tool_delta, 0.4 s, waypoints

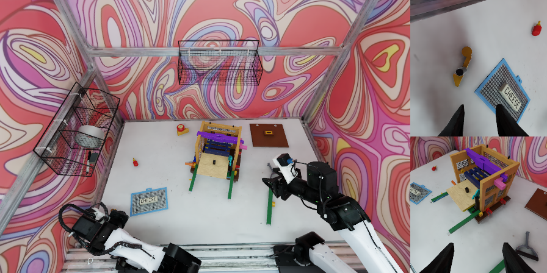R 233 645 341, -56 51 66, 77 1 64, 57. L -350 827 250, -17 79 59, 45 -47 76, 35. Camera 905, 0 77 63, 100 1 0

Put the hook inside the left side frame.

R500500500500500500499 L514469493503518464501
